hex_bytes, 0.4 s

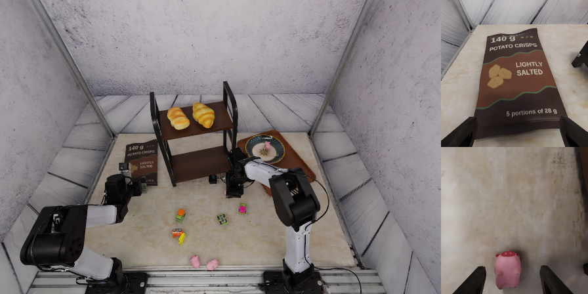R 29 845 488, -34 93 11, 3 -11 99, 58. L -396 800 515, -12 48 87, 99 4 11, 87. Camera 886, -1 75 66, 100 1 0

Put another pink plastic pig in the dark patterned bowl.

802801800800800800556800800800800800800000
